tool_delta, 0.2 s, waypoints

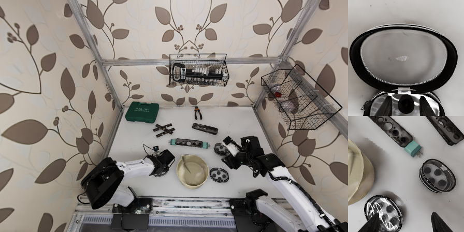R 258 738 353, -36 80 48, 81 1 59, 60. L -121 864 360, -8 90 43, 98 -1 21, 33. Camera 887, -3 75 66, 100 4 0

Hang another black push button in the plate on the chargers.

R500500500500500500499 L496497501501499501501
